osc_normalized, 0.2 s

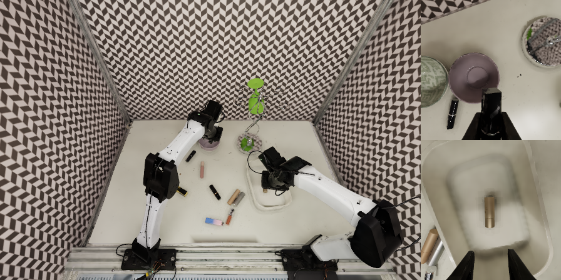R 263 -182 113, 30 -6 -95, -15 -99 1, 40. L 485 60 165, 46 -17 -87, -35 -94 0, 19. Camera -115 70 877, 63 0 -78, 0 -100 0

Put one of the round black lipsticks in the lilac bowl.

[0.013, 0.037, 0.018, 0.077, 0.013, 0.002, 0.15, 0.119, 0.033, -0.090, 0.003, 0.006, -0.004, 1.00]
